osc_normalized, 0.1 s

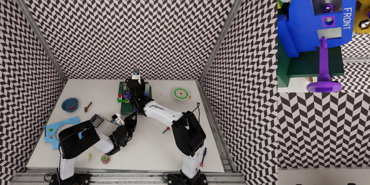R 490 -37 278, 99 -2 -15, -2 -100 -2, 42. L 332 -30 129, 93 -37 -4, 1 -8 100, 9. Camera -109 -52 870, 64 0 -77, 0 -100 0

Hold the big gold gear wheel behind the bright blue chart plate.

[0.000, 0.000, 0.000, 0.000, 0.000, 0.000, 1.00, 0.033, 0.007, 0.008, 0.015, 0.003, -0.020, 1.00]
